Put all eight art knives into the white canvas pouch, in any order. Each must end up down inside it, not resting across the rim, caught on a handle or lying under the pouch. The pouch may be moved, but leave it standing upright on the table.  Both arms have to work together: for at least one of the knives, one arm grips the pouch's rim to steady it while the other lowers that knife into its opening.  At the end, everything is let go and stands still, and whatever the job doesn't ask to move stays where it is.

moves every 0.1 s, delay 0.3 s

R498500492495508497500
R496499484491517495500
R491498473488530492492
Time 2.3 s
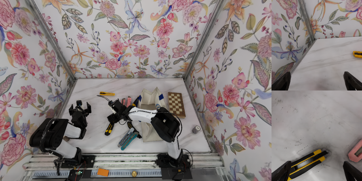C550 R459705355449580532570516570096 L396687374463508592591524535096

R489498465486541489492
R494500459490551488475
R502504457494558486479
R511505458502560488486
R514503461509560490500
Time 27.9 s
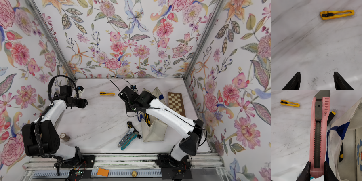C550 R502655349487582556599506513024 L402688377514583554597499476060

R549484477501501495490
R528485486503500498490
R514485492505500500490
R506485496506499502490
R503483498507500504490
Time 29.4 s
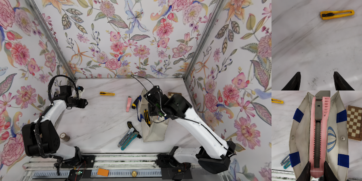C550 R527646338495583556599499510024 L402688377514583554597499476060

hold
hold
hold
hold
hold
hold
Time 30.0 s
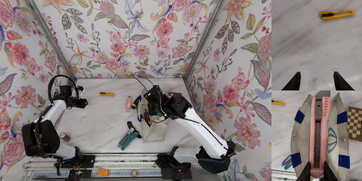C550 R527646338495582557599499510024 L402688377514583554597499476060

hold
R500515500490500499490
R500529500480501498490
R500552500467501496490
R501567497459501495490
R502574495458500494490
R504578492459500493490
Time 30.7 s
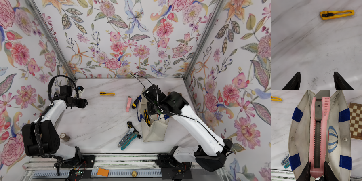C550 R527655341500591541600497507024 L402688377514583554597499476060

R507574494469500491490
R509569498478500490490
R509557502488499491507
R508548507494500493500
R508539508497500494500
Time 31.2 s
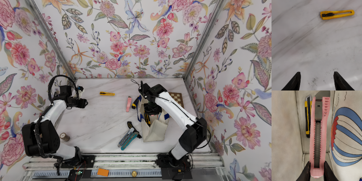C550 R528681343512599505599488507024 L402688377514583554597499476060

R508534507498501495500
R508523503498501496500
R508515498497501497500
R509508495497501498524
R510507492495501497524
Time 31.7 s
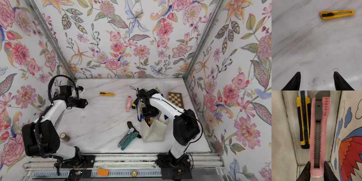C550 R529695347517598502598483508024 L402688377514583554597499476060

R510507490495501497514
R510507489494501497500
R509506489494501497500
R508504490495501497500
R507504490495501497500
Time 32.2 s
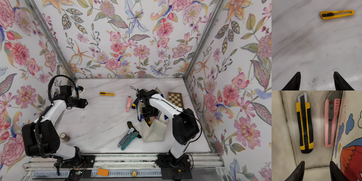C550 R529696349517598504598483508047 L402688377514583554597499476060

R507504490495501497500
R507504490495501497500
R507504490495501497500
R506504491495500498500
R505504491495500498500
R504503492496500498500
R502502495497499498500
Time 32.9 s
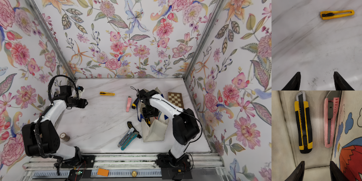C550 R530696348517598503598483507047 L402688377514583554597499476060

R502502495497499498500
R502502495497499498500
R502502495497499498500
R502502496498499498500
R502502496498499498500
R502502496498499498500
R502502496498500498500
R503502497498500498500
R503502497
R503502497
R502502497
R502502497
R502502497
R501489493499500501500
R499477489499500503500
R495453482502499508500
R490431481507499513500
R481406492521500521500
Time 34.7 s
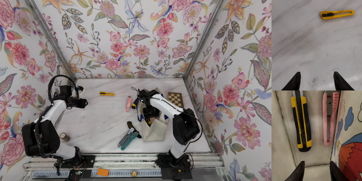C550 R531696345518598499598482508047 L402688377514583554597499476060

R471389504535500529500
R465389520549499531500
R466397525556497528500
R447418534550494525500
R423428547547492527500
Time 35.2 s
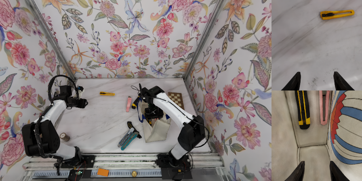C550 R530670336512599510598486512047 L402688377514583554597499476060

R400441558542493529500
R389450561540495530500
R391467561536501530500
R394477561534505531500
R410493563529512531500
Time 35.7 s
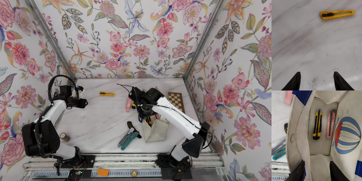C550 R513665342511593534595480525047 L402688377514583554597499476060

R420502565527517532500
R435510565524521532500
R444517563521523532500
R453520560520523532500
R458520560519524532500
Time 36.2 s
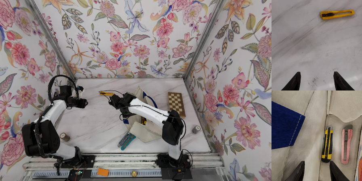C550 R493687355520588543595471515047 L402688377514583554597499476060

R457514555518521535500
R452519552516518537500
R449517545513515540500
R446515541511513541500
R445514538510512543500
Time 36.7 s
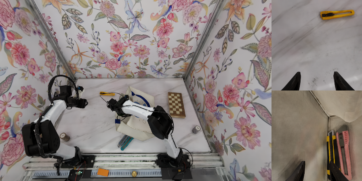C550 R496698363535580549592462497046 L402688377514583554597499476060

R444513537509511543500
R443513536508511544500
R443513536508511544500
R443513536508511544500
R443513536508511544500
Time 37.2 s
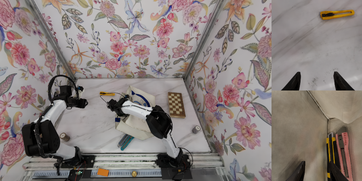C550 R497698364538577551591459495046 L402688377514583554597499476060

R443513536508511544500
R443513536508511544500
R443513535508511544500
R443513535508511544500
R443513535508511544500
R500500500500500500500
hold
R496500502500500503500
R481492510505502514500
R470486517509502522500
R466484519511503525500
R465483520512503525500
R465483520512503525500
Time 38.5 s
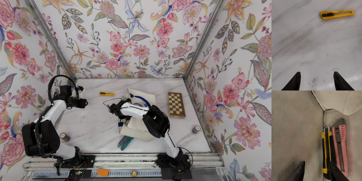C550 R506703359552573544581442501047 L402688377514583554597499476060

R470480518510504526500
R476479514508504525500
R486479509505504522500
R495481506503504518500
R505483504501503515500
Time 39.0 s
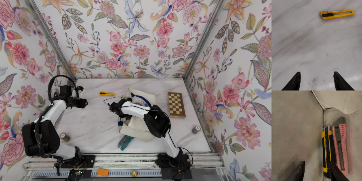C550 R504701360546579541587450498047 L402688377514583554597499476060

R511486501499503512500
R514488499498501510500
R513490499498500509500
R514492499497499509500
R514492500497498509500
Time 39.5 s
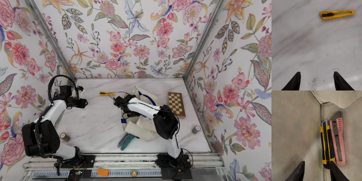C550 R509696357536588532593464493047 L402688377514583554597499476060

R515494500497497509500
R515495500497497508500
R513497501498495510500
R512499504499495512500
R511502508502494516500
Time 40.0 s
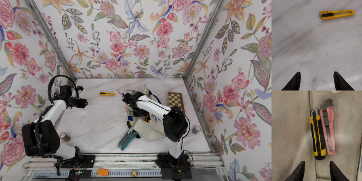C550 R520693351530594517595471494047 L402688377514583554597499476060

R507504514506494520500
R503506517509493523500
R500506521511493525500
R498507523511492526500
R497507524512492526500
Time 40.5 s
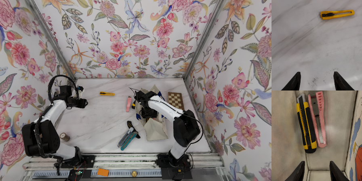C550 R530695347513599509599487494047 L402688377514583554597499476060

R495506524512492523500
R492505524513492520500
R490504523512492513500
R490505521510494509500
R491506520509495505500
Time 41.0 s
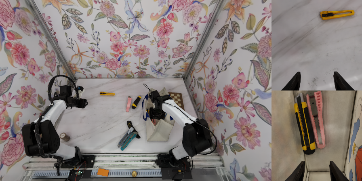C550 R534697347488599512599512495046 L402688377514583554597499476060

R492506520509496504500
R492506520509496503500
R493505520508496503500
R493505520509496503500
R493505519508496503500
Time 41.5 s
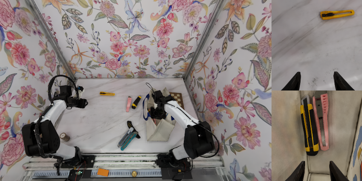C550 R534697348485598513599516497046 L402688377514583554597499476060

R493505519508497503500
R493505519508497503500
R493505519508497502500
R494505519508497502500
R494505519508497502500
R493505519508497502500
R500500500500500500500
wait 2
R499500503
R498499507503500501500
R497499510504500501500
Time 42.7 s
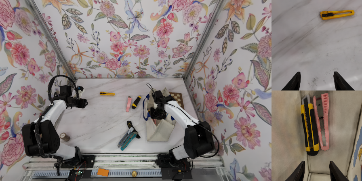C550 R534698346485598510599515497046 L402688377514583554597499476060

R499499510505500500500
R499499510505500500500
R500499509504500499500
R500499506503500499500
R500499504
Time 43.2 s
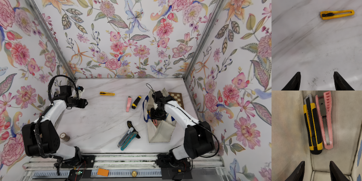C550 R533698346484598510599517497047 L402688377514583554597499476060

R500499503
hold
hold
hold
hold
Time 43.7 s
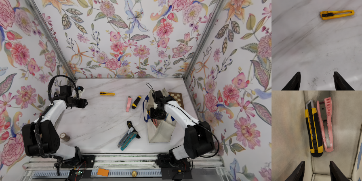C550 R533698348484598512599517497047 L402688377514583554597499476060

hold
R502492499500499498500
R505486498499497495500
R507479496499496492500
R508476493498494489500
R509478489497494488500
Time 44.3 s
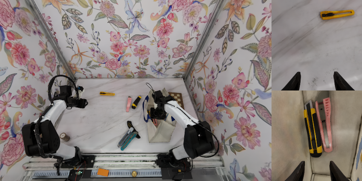C550 R534697348486598512599515497047 L402688377514583554597499476060

R511480488496494488500
R510488489496496491500
R508494491496497494500
R505498492497498496500
R502499494498498497500
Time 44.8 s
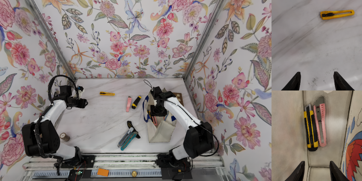C550 R536688348496599512600504502047 L402688377514583554597499476060

R501498496
R500498497
R500498498
R500498499
hold
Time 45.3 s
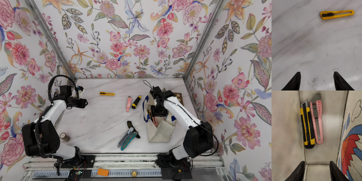C550 R537688346499599510600501503047 L402688377514583554597499476060

hold
hold
hold
R501486492498500500500
R501473483497500500500
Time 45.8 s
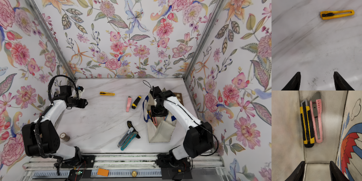C550 R537687346499599510600500504047 L402688377514583554597499476060

R502449476501500500500 L516503500497501500500
R504433469504500500500 L532506500495501500500
R506419476517501501500 L556510500492501500500
R508414484528503501500 L569514500490500500500
R526437495524504507500 L574516500491497501495
R542458506517504514500 L573515500493494502495
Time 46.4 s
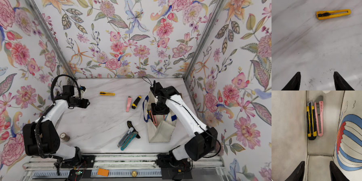C550 R536667342497598518600502507047 L411689377516585551596499472060

R555479515510503522491 L572512500496491503493
R547486519509495528491 L572510502499490503500
R536494523511488536491 L572510502503488503500
R529501526513483542500 L572510502505487502500
R514519525512482545500 L569508503509486500500
